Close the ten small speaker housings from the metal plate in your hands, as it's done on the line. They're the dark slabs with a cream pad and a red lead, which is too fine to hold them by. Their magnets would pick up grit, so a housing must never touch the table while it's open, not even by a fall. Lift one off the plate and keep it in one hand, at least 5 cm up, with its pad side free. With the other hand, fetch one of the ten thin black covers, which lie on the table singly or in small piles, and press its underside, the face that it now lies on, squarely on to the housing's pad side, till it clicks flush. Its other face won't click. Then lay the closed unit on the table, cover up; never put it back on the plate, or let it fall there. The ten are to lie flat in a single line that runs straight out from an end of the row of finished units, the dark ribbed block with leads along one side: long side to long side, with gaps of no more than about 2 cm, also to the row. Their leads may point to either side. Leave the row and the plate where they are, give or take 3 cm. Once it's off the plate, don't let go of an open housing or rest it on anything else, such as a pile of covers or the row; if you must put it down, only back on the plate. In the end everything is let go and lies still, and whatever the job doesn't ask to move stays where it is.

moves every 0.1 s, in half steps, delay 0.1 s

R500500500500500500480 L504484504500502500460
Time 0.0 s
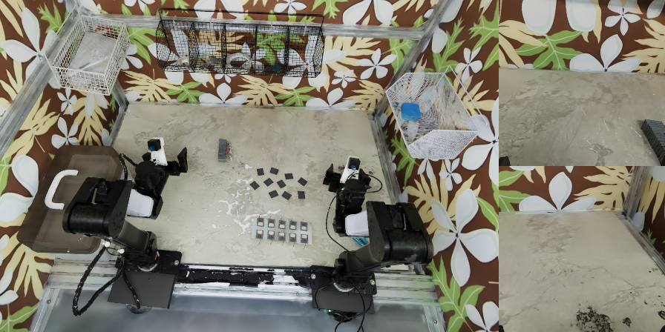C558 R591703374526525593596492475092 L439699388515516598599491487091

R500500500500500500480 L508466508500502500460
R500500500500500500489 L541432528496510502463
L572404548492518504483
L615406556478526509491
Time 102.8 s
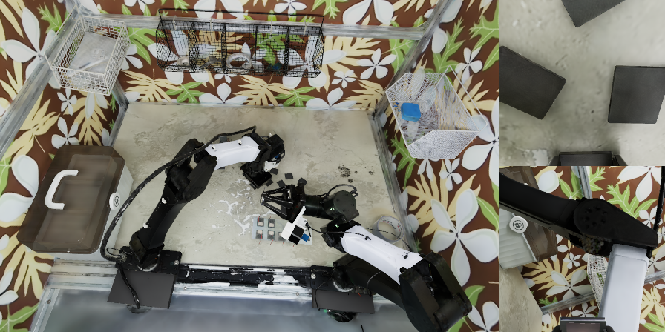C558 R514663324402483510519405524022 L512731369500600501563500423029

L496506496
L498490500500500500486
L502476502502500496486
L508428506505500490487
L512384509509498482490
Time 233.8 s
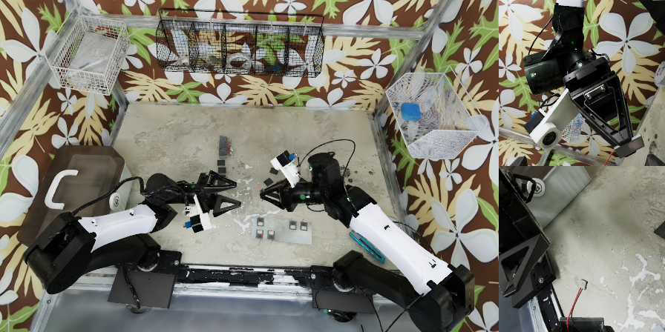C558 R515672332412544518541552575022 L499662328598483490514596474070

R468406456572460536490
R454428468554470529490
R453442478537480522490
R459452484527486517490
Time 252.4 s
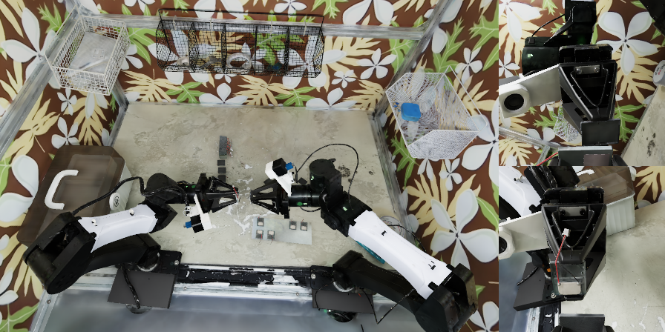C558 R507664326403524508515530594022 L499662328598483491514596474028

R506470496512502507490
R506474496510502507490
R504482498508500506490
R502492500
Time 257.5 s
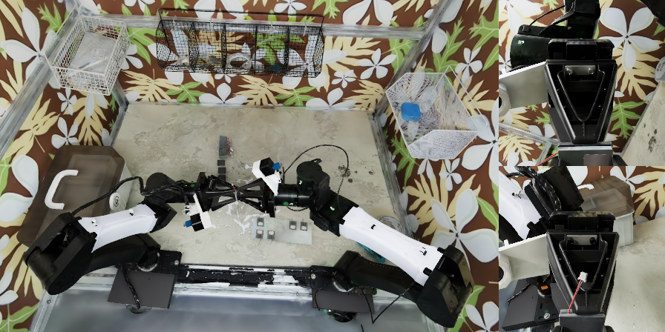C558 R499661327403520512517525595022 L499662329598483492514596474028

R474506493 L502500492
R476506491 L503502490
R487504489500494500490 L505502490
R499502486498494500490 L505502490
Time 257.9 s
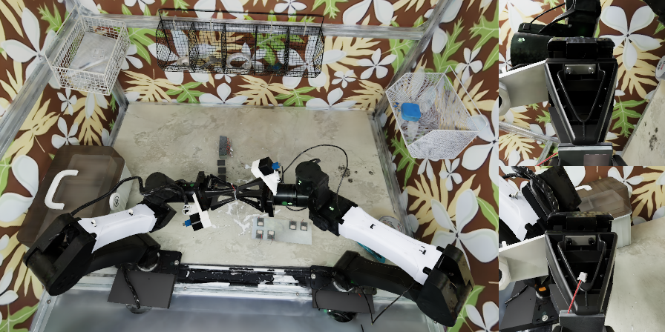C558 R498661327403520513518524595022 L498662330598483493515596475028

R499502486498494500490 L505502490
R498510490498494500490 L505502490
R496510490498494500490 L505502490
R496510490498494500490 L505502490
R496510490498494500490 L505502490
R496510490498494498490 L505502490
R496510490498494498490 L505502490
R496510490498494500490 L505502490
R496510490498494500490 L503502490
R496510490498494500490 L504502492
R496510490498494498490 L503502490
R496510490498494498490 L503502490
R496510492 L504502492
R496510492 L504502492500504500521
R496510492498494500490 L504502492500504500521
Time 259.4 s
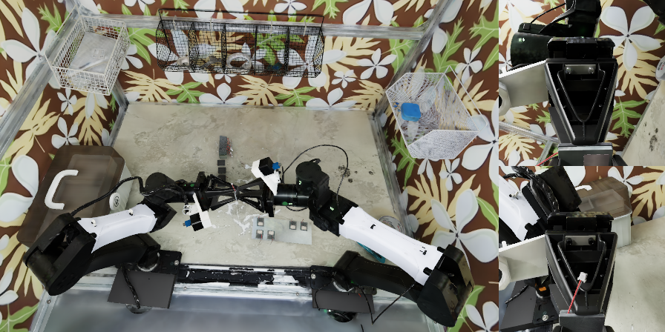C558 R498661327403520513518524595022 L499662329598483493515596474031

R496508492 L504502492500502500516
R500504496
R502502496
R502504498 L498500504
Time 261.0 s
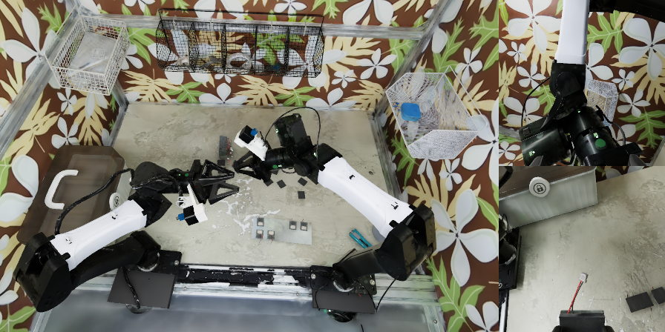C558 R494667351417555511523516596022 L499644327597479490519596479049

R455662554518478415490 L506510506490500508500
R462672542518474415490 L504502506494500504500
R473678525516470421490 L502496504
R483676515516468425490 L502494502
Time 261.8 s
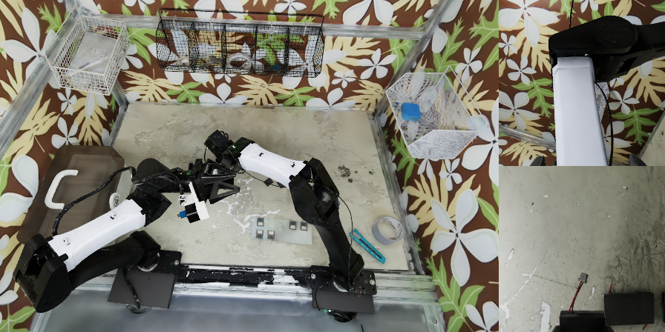C558 R477717360465594504500495600022 L499645328598483491515596475049

R526558499495496478490
R522546495495496482490
R520536495495498484490
R520530495495498486490
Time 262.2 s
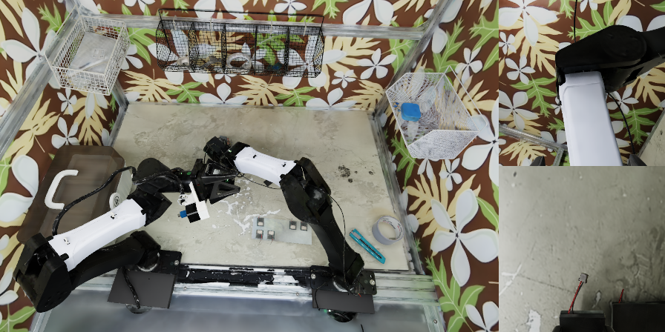C558 R479725360472596503498497600022 L499645328598483491514596475049

R520526495495498486490
R518524495495498486490
R518522495495498488490
R518518495495498488490
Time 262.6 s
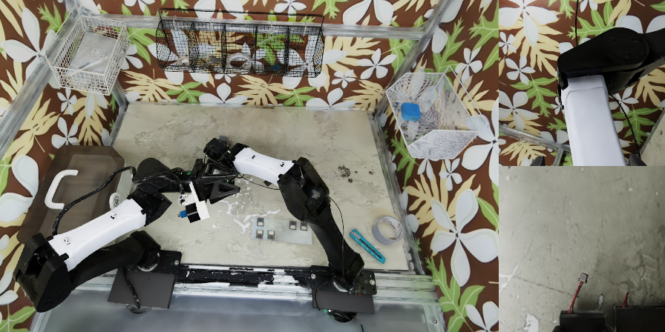C558 R479727360473596502498497600022 L499645328598483491514596475049

R518516495495498488490
R520516493495498488490
R518514495495498488490
R518514493498498490490
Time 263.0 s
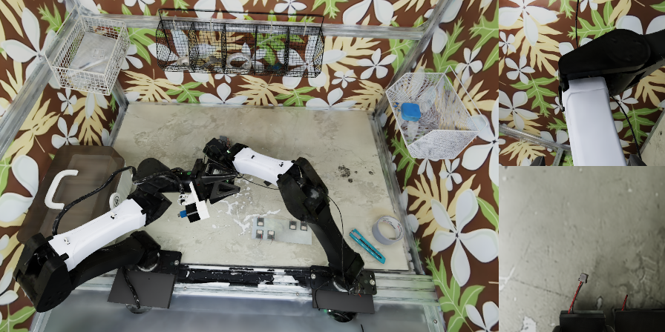C558 R479728361474596502498498600022 L499645328598483491514596474049

R514510495498500492490
R510504498
R506502498
hold
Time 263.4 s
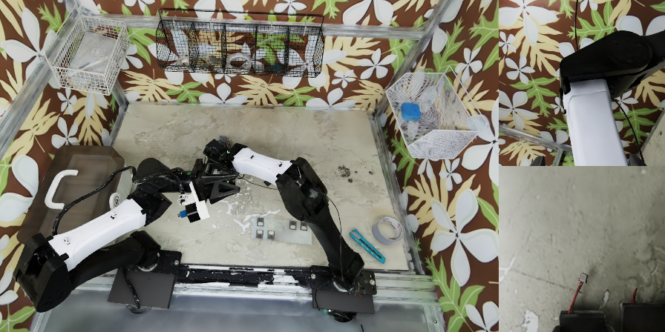C558 R481729360477597500497499600022 L499645328598483491514596474049

hold
hold
hold
R500500502500500500514
R500500502500500500506
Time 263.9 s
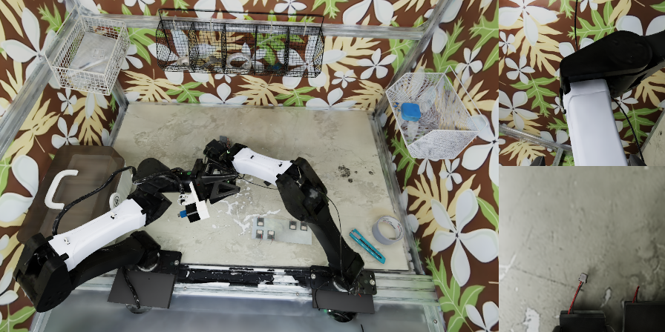C558 R481729360478597500497499600023 L499645328598483491514596474049

hold
hold
hold
hold
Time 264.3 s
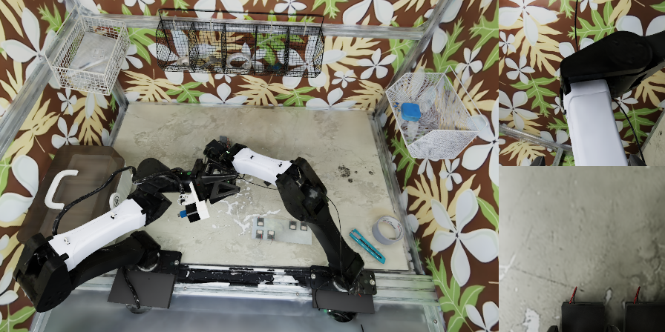C558 R481729360478598500497499600027 L499645328598483491514596474049

hold
R496482504502500504525
R494468506504500506525
R498420510508500510514
R503374514513502513500
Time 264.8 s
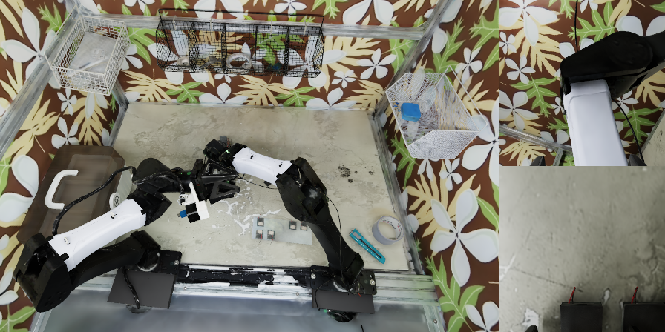C558 R481729360478597500497499600052 L499645328598483491514596474049

R541334514517504511500
R575306512519506511500
R620318504520508507500
R656354490518510501500
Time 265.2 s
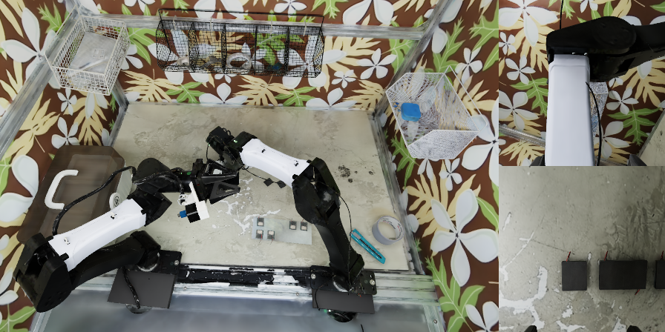C558 R485708362473596507498492600052 L499645328598483491514596474049

R677410467514510493500
R678440453514510491500
R673472441516510491500
R671488435518510493500
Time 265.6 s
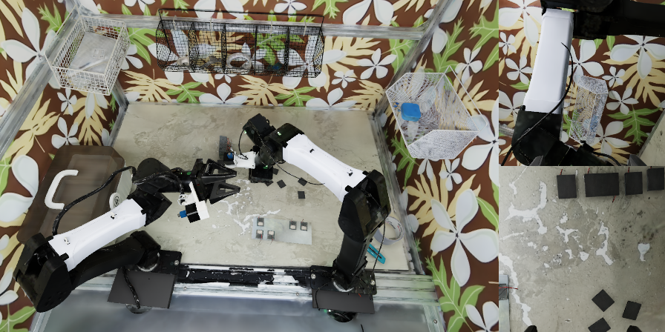C558 R513693358475596516505485599052 L499645328598483491514596474049

R661518430520510493500
R649540431522510495500
R625572434522508495500
R609590441522506495500
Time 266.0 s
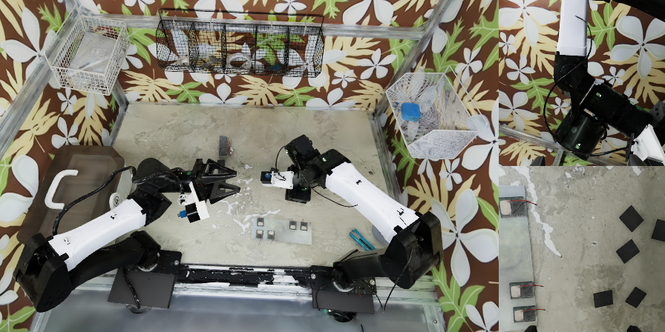C558 R541697343482596522512480597052 L499645328598483491514596474049

R570594462516504493500
R541590482510502494500
R514566503504500494500
R506548508498500496500
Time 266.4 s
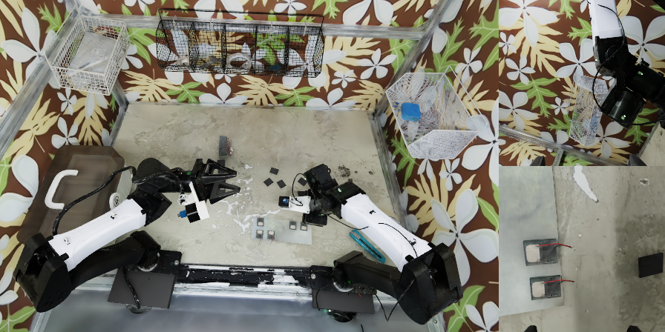C558 R554713334488597523513478597052 L499645328598483491514596474049

R500524510
R500510508
R500504504
hold
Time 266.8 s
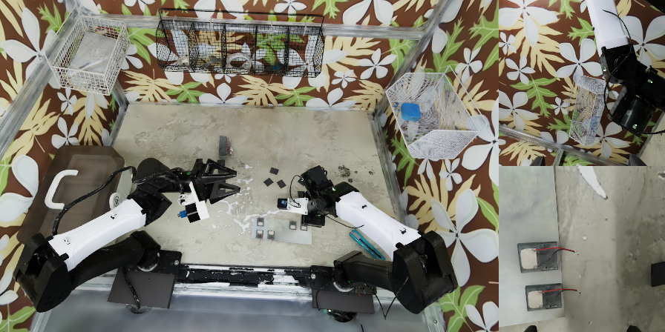C558 R554717335490597521512480597052 L499645328598483491514596474049

R502504500
R504504500
R504502498
hold
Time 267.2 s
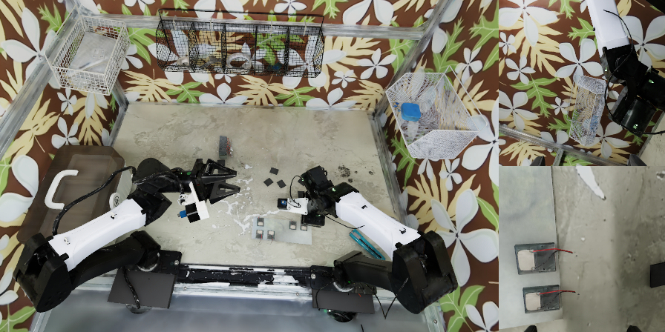C558 R554718335490597522512480597052 L499645328598483491514596474049

hold
hold
hold
hold
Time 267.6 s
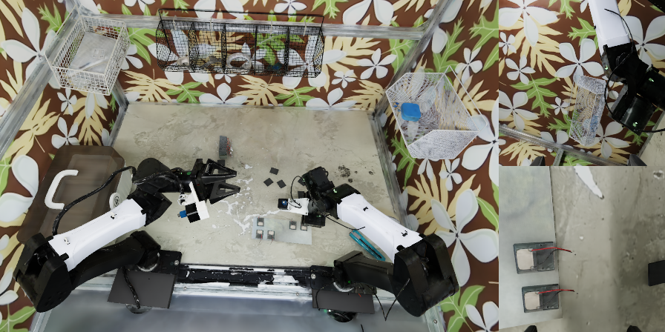C558 R554718335489597523512478597052 L499645328598483491514596474049

hold
R498512492494500496492
R495524486490502495492
R495540478481504489495
R497552470475504485500
R499550472475504485500
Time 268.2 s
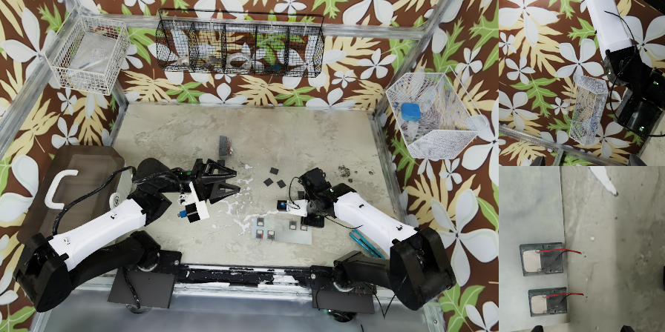C558 R554721333492598517512484598045 L499645328598483491514596474049

R505542476479506487500
R505532482483504489500
R505526482486504491500
R505522484488502493500
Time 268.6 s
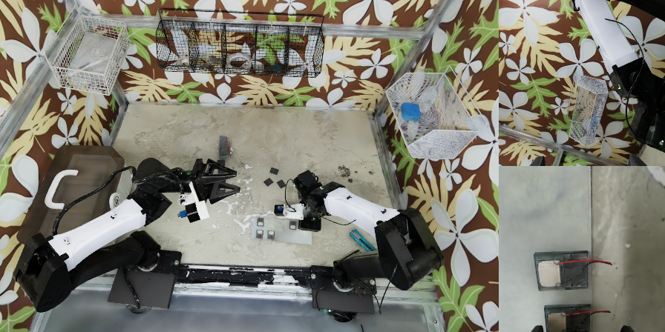C558 R554728330498600507513493599045 L499645328598483491514596474049

R503518486490502493500
R503514488492500494500
R503514486492500494500
R503512488494500494500
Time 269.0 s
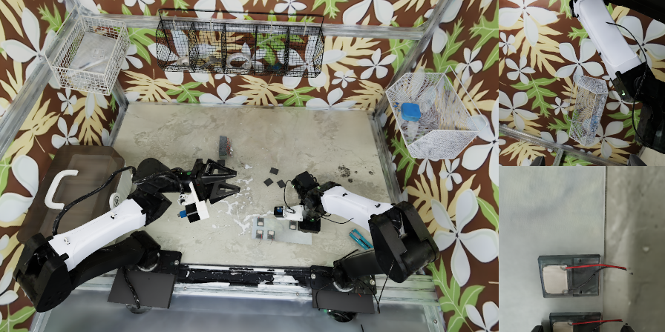C558 R555730329500600504513496599045 L499645328598483491514596474049

R503514488494500494500
R502512490494500494500
R502510490494500496500
R502506492
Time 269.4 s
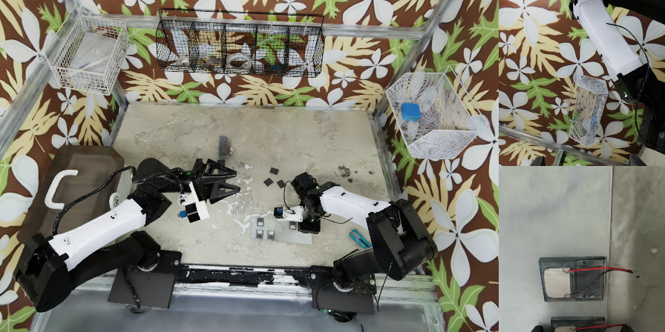C558 R555731329501600502513497599045 L499645328598483491514596474049

R502506492
R502506492
R500506492
R502506492
R502506492
R502506492
R502506492
R502506492
R502506492
R502506492
R502506492498500496486 L500500500500500500516
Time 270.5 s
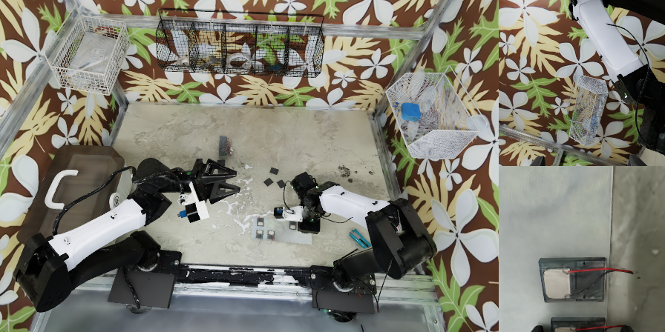C558 R555731329501600502513498599045 L499645328598483491514596474049

R502504492498500496486 L500500500500500500516
R500504498500502498493 L500500500500500500508
R502504500
R502504500
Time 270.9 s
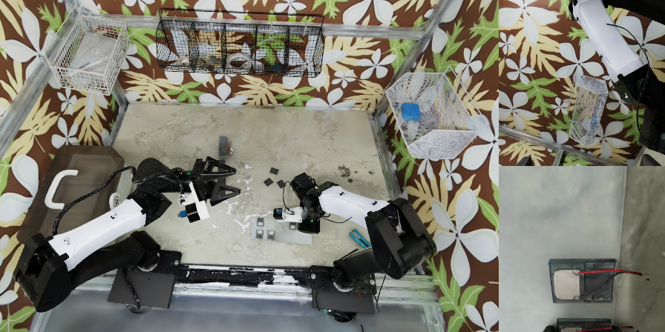C558 R555731328502600501512499599032 L499645328598483491514596474064

R502504500
R502504500500502500494
R500504500500502500494
R500504500
R500504500
R500504500
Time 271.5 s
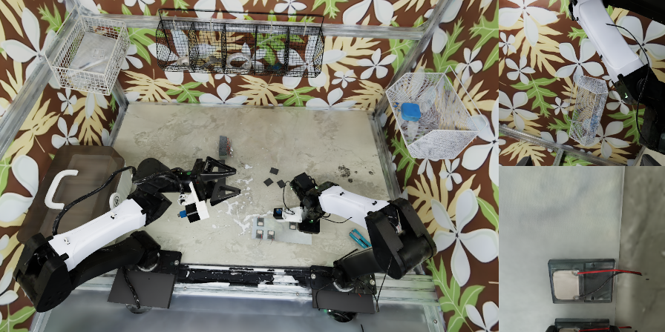C558 R555731328501600501513499599029 L499645328598483491514596474064

R500504500
R496490508508500504487 L502518502
R491474516516500509487 L504538506
R472430535523504519488 L504576504
R453388554527508529490 L500606500
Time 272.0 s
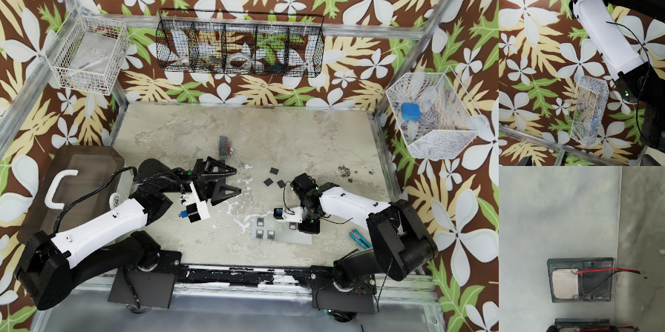C558 R555730328501600503514497599028 L500647329598482491515596475064

R421354560527520553490 L496592494
R399342553522530573490 L489558489506500496500
R391344525511532592490 L489514487512500491500
R386346512505530602490 L492500490510500494500
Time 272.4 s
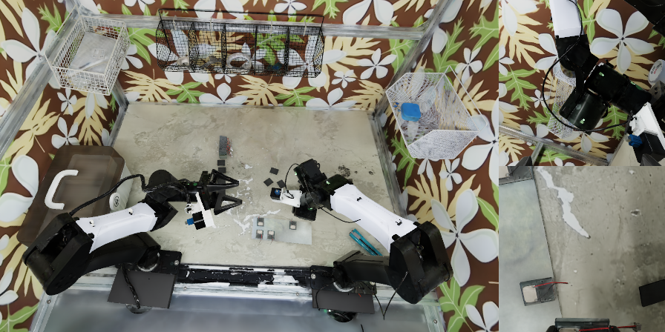C558 R544711338478595521526485596028 L500662329599485491512595471064

R388338498501520610490 L494502494506500496500
R386320496502514616490 L496508496
R393308475500500620490 L498512496
R400302455498486620490 L498514496
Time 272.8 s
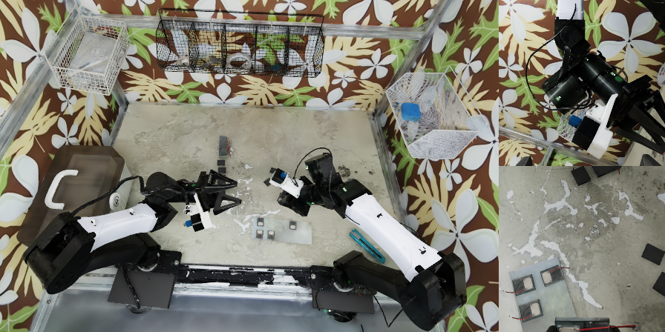C558 R529691338439575527542501591028 L500661328598482491515596475064

R415316432495472610490 L498514498
R422322418497460600490 L498508500
R425364434500464572490 L500504500
R423400450504470550490
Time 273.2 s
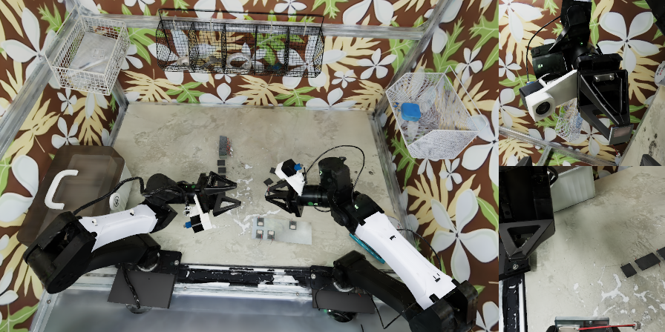C558 R517670330409537519530524593028 L499662328598483491514595474064

R439432475508482532490
R456450492509492522490
R478460503511498515490
R490456504513502513490
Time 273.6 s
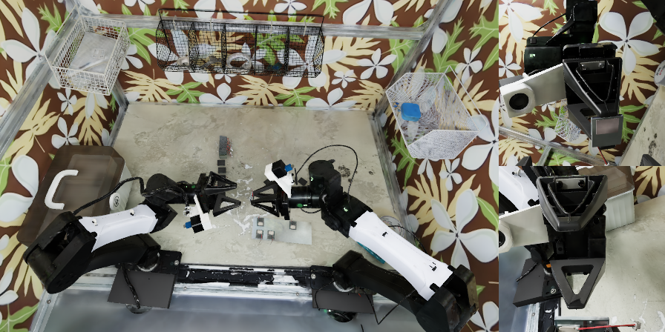C558 R507665325404526508516530594028 L499662328598483491514595474064

R498460504513502511490
R500464502512502509490
R500466500512500509490
R500466500512500509490
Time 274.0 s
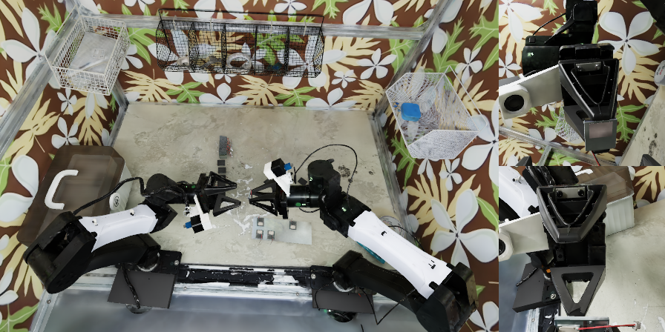C558 R507664326403524509516530594028 L499662328598483491514596474064

R500468498512500507490
R500474498510500505490
R500482500506500504490
R500488502
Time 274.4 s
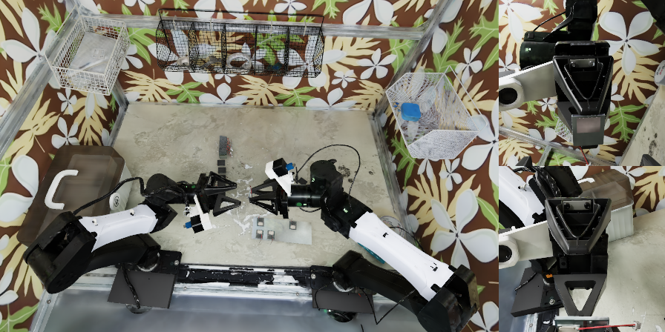C558 R507661325403521510516527595028 L499662328598483491514596474064

R500490502
R500492502
R500494502
hold
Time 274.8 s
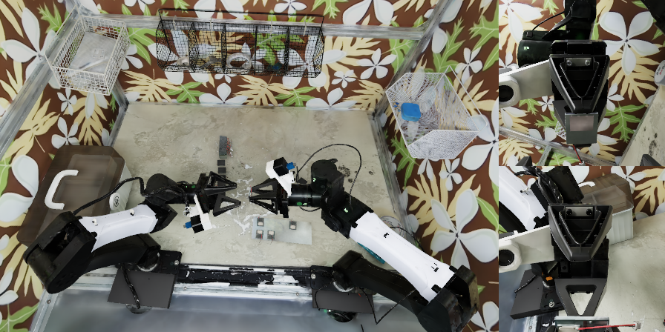C558 R507660325403520510515526595028 L499662328598483491514596474064

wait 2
R492504500
R484504499
R478506499
R474506501
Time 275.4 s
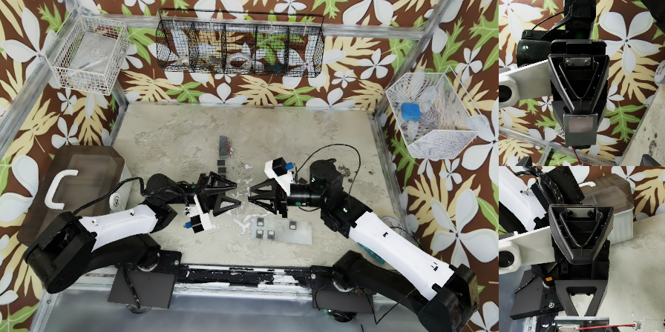C558 R505660325403521510515525596028 L499662328598483491514596474064

R476504505
R478502505
R480502505
R482500505
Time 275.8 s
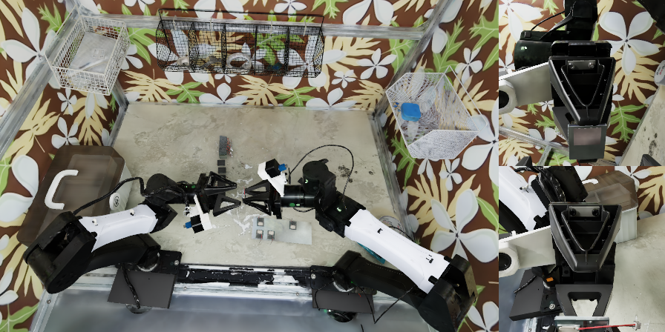C558 R502662325403521509514525596028 L499662328598483491514596474064

R484500505
R484500503
R486500503
R486500503
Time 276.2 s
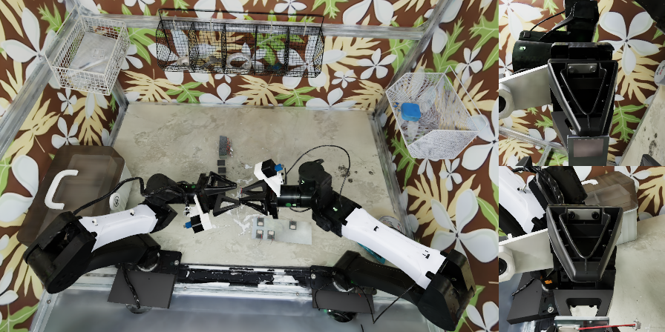C558 R500662325403521509515525596028 L499662328598483491514596474064

R490500502
R492500502
R494500500
R494502500
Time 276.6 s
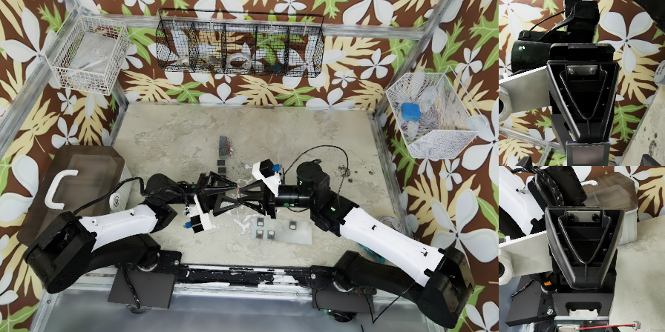C558 R499662325403521510515525596028 L499662328598483491514596474064

R494502500
R496502500
R496502500
hold
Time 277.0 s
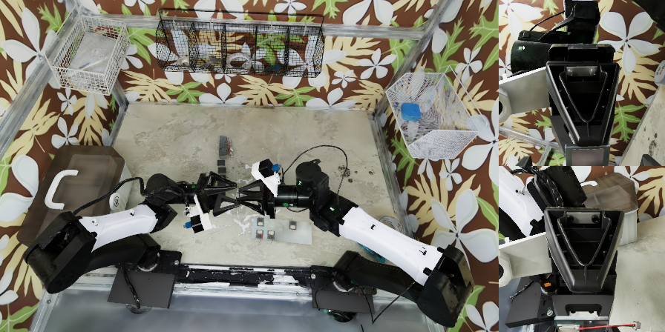C558 R498662325403521510515525596028 L499662328598483491514596474064

hold
hold
hold
L500500500500500502460
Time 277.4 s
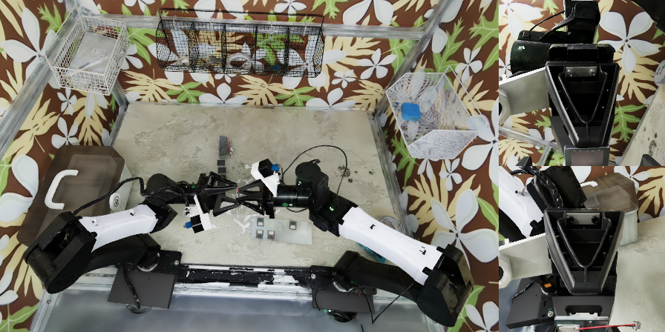C558 R498662325403521510515526596028 L499662328598483491514596474064

L500500500500500500460
L500498500500500500464
L498496498502500500484
L498496498502500500488
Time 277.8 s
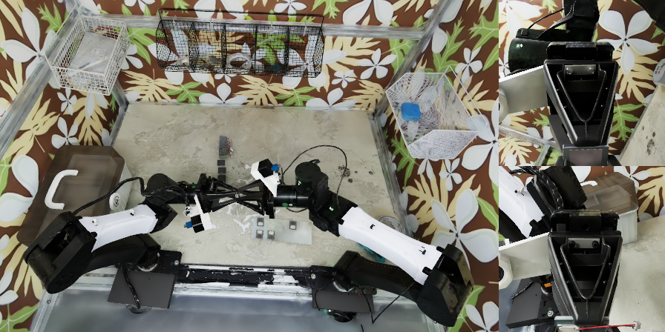C558 R498662325403521510515526595028 L500663328598483491514595474022

L500496498502500500488
L500498498500502500488
hold
hold
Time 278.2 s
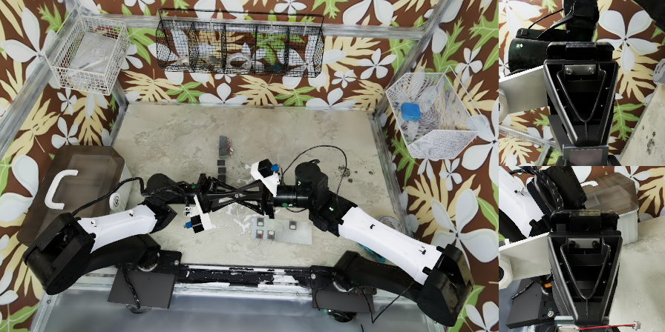C558 R498662325403521510515526596028 L499663328598483491514596474022

hold
hold
R502500502500500500514
R502500502500500500506
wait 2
